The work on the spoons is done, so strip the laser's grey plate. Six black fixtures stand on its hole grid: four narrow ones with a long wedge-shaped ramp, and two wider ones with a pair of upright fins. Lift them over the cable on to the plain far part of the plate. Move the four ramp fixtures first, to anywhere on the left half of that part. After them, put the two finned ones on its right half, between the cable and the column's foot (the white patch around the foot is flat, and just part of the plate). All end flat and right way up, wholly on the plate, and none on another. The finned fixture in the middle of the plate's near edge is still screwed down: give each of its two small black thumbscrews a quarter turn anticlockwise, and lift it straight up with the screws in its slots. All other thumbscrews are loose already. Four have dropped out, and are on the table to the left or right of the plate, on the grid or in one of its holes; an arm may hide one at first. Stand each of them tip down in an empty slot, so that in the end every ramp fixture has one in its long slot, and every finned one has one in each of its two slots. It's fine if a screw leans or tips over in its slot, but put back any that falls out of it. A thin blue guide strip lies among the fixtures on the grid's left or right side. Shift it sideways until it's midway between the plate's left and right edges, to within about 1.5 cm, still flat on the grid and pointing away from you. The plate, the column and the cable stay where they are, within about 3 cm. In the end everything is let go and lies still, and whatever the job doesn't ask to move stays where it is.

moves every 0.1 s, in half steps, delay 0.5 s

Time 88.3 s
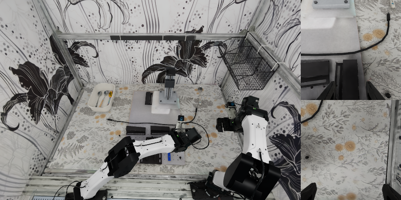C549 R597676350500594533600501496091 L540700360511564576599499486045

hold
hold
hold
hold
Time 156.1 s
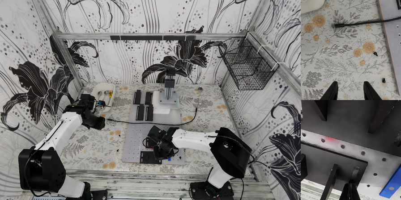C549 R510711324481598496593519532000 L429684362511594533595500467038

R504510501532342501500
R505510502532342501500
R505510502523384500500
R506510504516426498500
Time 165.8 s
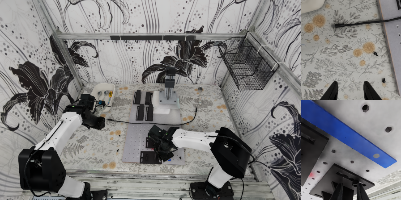C549 R510711325480598498553510416017 L429684362511594533595500467038

R509512490496498495500
R509512490496498495500
R509512490496498495500
R509512490496500495500
R509512490496500495500
R509512490496500495495
R509512490496498495495
R507512491496498495500
R506512494
R506512494
R506512494
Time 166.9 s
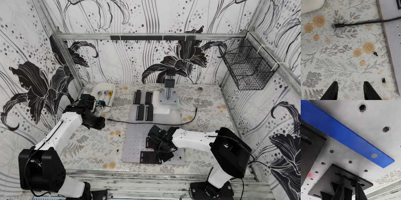C549 R510711325480598497553509416012 L429684362511594533595500467038

R506512494
R506512494
R506512494
R506512494
R506512494
R506512494
R506512494
R507512495
R506512494
R506512494
R506512494
R506512494
R506512494
R506512494
R506512494
R506512494
R506512494
R506512494
R507508495
R507506495
R509502495
R509496495
R508490497
R508484497
R508482497
R508480497
R506480498
R501480502
R498480505503500501517
R496478506503500501517
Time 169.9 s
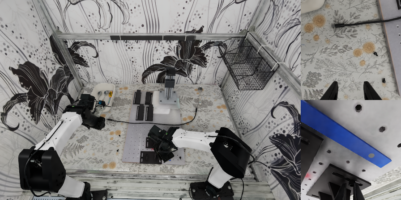C549 R510711324481598496553507416009 L429684362511594533595500467038

R494478506503500503510
R494480506
R498486505
R499490503
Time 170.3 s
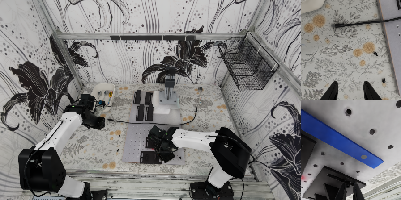C549 R512711323483598495553505416016 L429684362511594533595500467038

R499494503
hold
hold
hold
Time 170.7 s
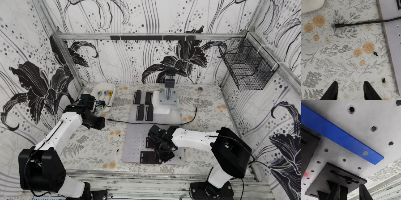C549 R511709324482598495553506416025 L429684362511594533595500467038

hold
R499502503
R498508501
R496512501
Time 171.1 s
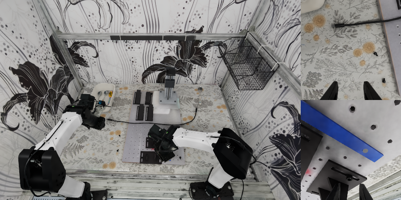C549 R511708324482598496553506416025 L429684362511594533595500467038

R496518501
R498524501
R501526497
R505530496
R508530493496500495500
R510530492495500493500
R510528492495500493500
R511528490495500493500
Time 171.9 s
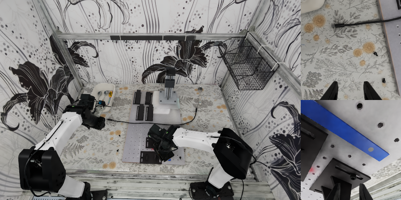C549 R510708325479598498553509416025 L429684362511594533595500467038

R511526490495500493500
R511526490495500493500
R508522493496500495500
R505512496
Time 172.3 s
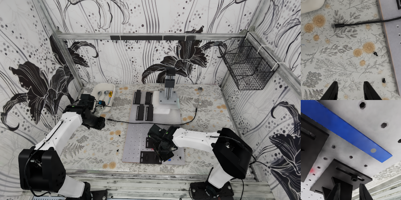C549 R510709325480598497553509416025 L429684362511594533595500467038

R501504497
hold
hold
R499500498500500500495
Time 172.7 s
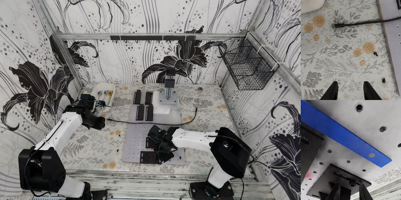C549 R511712324482598496553507416025 L429684362511594533595500467038

R499500498500500500495
R500500500500500500490
R500500500500500500490
R499500503501500502491
R499500503501500502493
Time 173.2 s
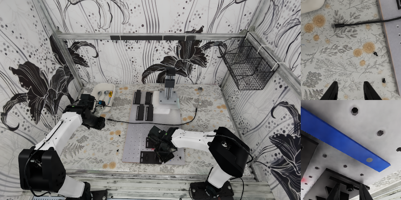C549 R511712324482598496554506416024 L429684362511594533595500467038

hold
hold
hold
hold
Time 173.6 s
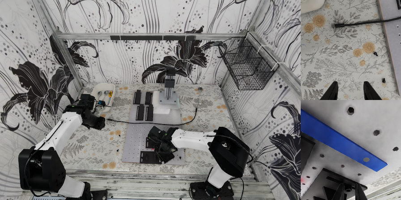C549 R511712324482598496554506416011 L429684362511594533595500467038

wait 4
R499500498506464500500
R499500498513430502500
R500500500518400504500
R500500500523386505500
R500502500523378505500
R502504499524374502500
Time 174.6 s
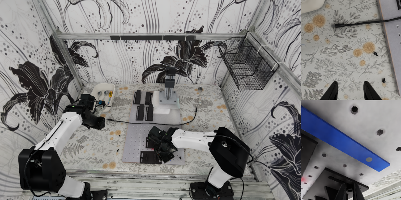C549 R511712324482598496556507418008 L429684362511594533595500467038

R502504499524370502500
R500504500524370502500
R500504500524370502500
R500506500525370504500
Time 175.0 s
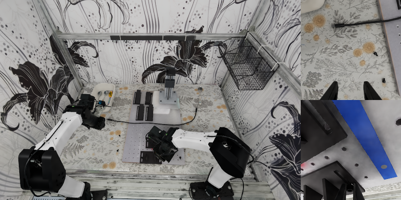C549 R511712324481598496588515454008 L429684362511594533595500467038

R498506501525370504500
R498506501525370504500
R498506501518404502500
R498506501511440500500
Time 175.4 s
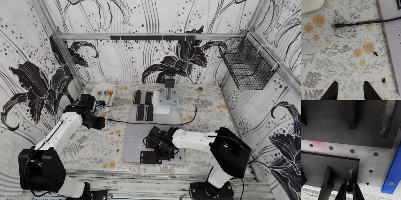C549 R511711323482598495597519515008 L429684362511594533595500467038

R498506501504468501500
R496506501502484499500
R496506501500492500500
R496506501
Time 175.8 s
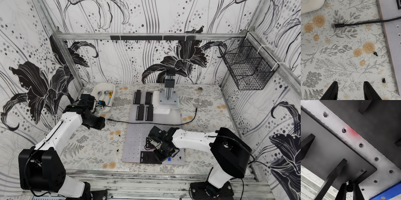C549 R511711323483598495576517563008 L429684362511594533595500467038

R498504501
R498504501
hold
R497502499500502500510
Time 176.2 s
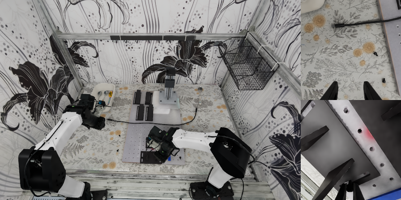C549 R511712323483598495562515577008 L429684362511594533595500467038

R497502499500502500510
R498502501500502500507
hold
R501502504
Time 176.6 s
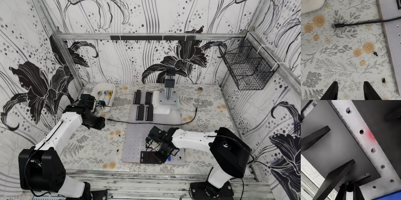C549 R511712323483598495561515578008 L429684362511594533595500467038

R501502504
R501496504
R501490504
R501474504
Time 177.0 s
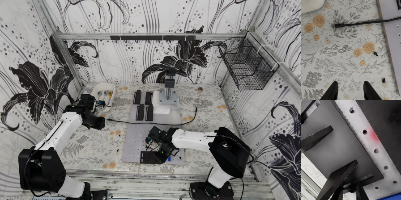C549 R511712323482598493561516578017 L429684362511594533595500467038

R501458504
R499434504
R494412508
R491404510506506506500
R494404506509508507500
R496422501512518509540
R494436500514524510540
R485452501520534514533
R480464505526542519513
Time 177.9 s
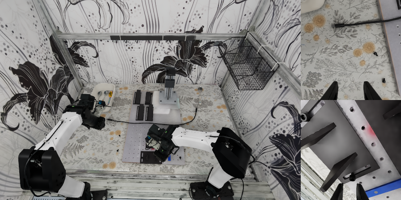C549 R510704323484598493561515578017 L429684362511594533595500467038

R478474510530548519507
R476476515533552522500
R470474523536554523500
R469472526538554525500
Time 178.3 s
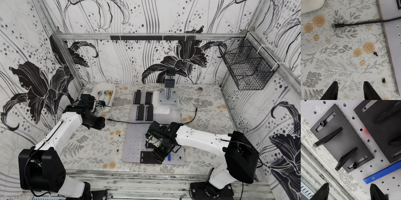C549 R510697322481598499566514574062 L429684362511594533595500467038

R468468528538556525500
R469466528540556524500
R471466527542556523500
R474468528543556521500
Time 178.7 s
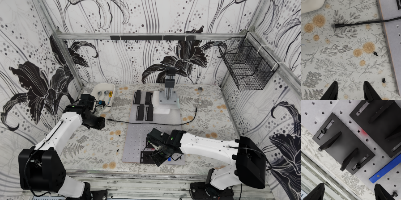C549 R508697321478596515577508563068 L429684362511594533595500467038

R478474529543556519500
R480474528542556517500
R478466529545556518500
R474458528546554518500
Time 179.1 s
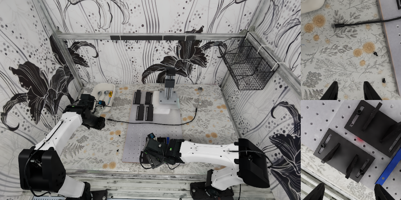C549 R504697321478591535588503547068 L429684362511594533595500467038

R475460526544552516500
R481468524543548514500
R491474522536538513500
R496478518529530511500
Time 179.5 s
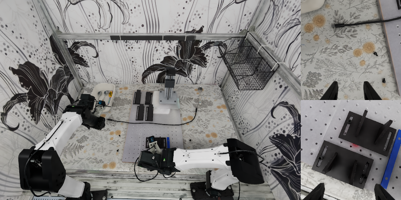C549 R502699321487583554596497529068 L429684362511594533595500467038

R497476516525524510500
R494478513521516512500
R493482511517510511500
R495478510514508510500
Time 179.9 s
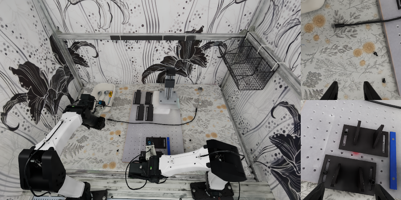C549 R498699323497573568599495509068 L429684362511594533595500467038

R494478508512506509500
R494480508511504507500
R494478508510504505500
R494478508510504505500
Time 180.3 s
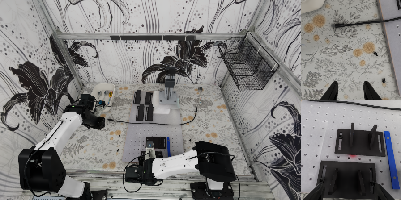C549 R499701324502569573600496501068 L429684362511594533595500467038

R494478508510504505500
R494480506508502506500
R495484504506502504500
R496488501
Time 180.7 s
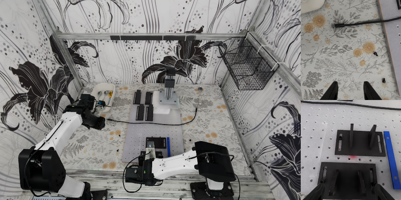C549 R499701324502568573600497500068 L429684362511594533595500467038

R498492501
R500496500
R502498499
hold
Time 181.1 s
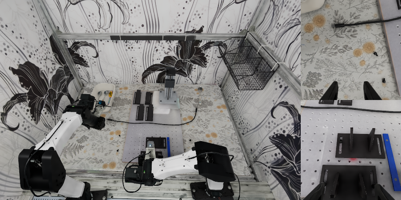C549 R498699325502566575600499498068 L429684362511594533595500467038

R500504500
R499508498
R499522498
R499536498
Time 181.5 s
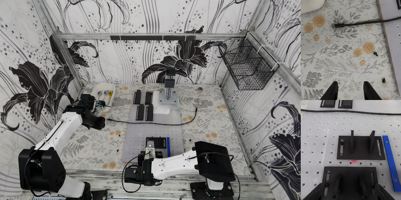C549 R498698325502565576600500498068 L429684362511594533595500467038

R502552499500498500500
R506562498
R504550499
R499540498
R497536499
R502532499
R504528501
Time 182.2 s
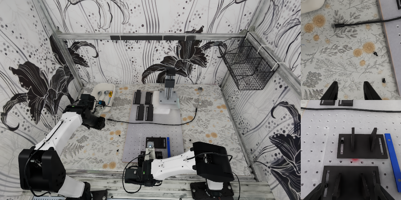C549 R498703325502565576600500498068 L429684362511594533595500467038

R506522500
R506518500
R508518499
R508518499
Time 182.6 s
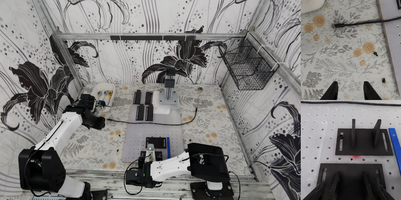C549 R497706325501565576600501498068 L429684362511594533595500467038

R508518499
R508514499501498496495
R504508501499498498495
R500502500500498500490
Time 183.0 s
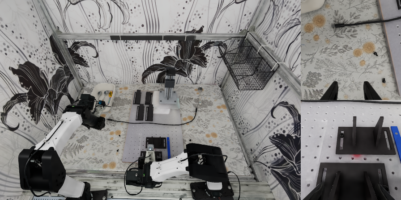C549 R497707325500565576600502498068 L429684362511594533595500467038

R498500501500500500490
R498498501500500500490
R500498500499500498490
R500498500499500498490
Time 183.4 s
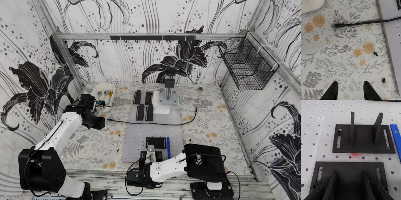C549 R498709325501565576600500498064 L429684362511594533595500467038

R502498499499500498490
R502498499499500498495
R502498499499500498495
R500494500500500500495
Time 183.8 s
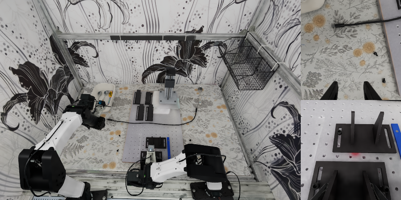C549 R498709325500565576600501499052 L429684362511594533595500467038

R498488501501500502505
R496484501499500504500
R496480499500500506500
R494474500501500508500
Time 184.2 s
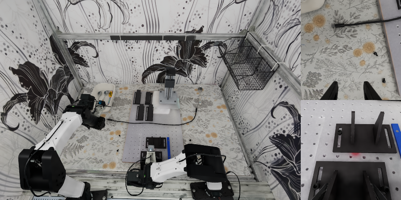C549 R498709325500565576600501499052 L429684362511594533595500467038

R494470500500500511500
R494470500500500511500
R492474501500500511500
R492480501501500508500
R492482501501500508500
R492482501499500509500
R490482501499500509500
R490484501501500508500
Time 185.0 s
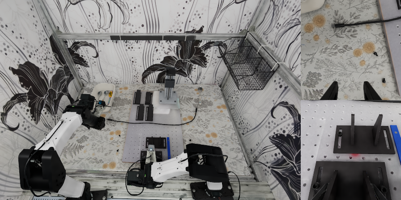C549 R498708325500565576600502499052 L429684362511594533595500467038

R492490501500500506500
R494494500
R494496500
R494496500
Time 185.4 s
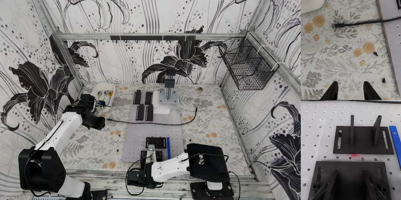C549 R498707325499565576600502499052 L429684362511594533595500467038

R494498500
hold
hold
hold
hold
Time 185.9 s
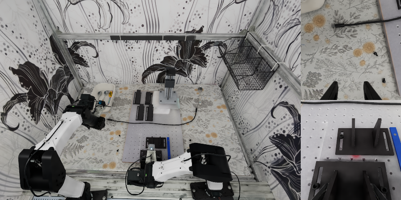C549 R498706325498565576600504499052 L429684362511594533595500467038

hold
R500496500
R502490499
R502474499
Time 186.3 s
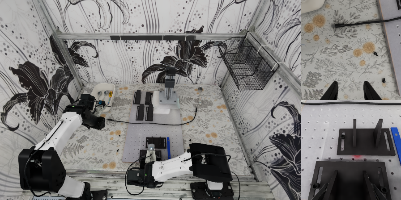C549 R497705325497565576600505499052 L429684362511594533595500467038

R504460501
R506444500
R511434500
R515430499500500494500
R516428498499500492500
R519430500499500490500
R521430499498500488500
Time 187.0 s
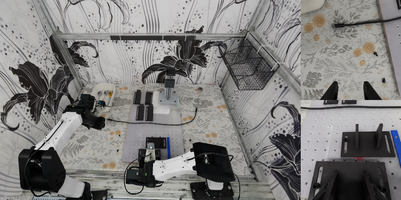C549 R495700325495564576600508499052 L429684362511594533595500467038

R525442510500500487500
R529452522500500487500
R539478550500500487500
R540494571500500487500
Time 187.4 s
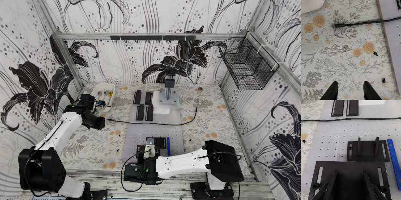C549 R494687325494564577599511499052 L429684362511594533595500467038

R531506559500498489500
R524522557499496490500
R519532559499494492500
R521536571498494494500
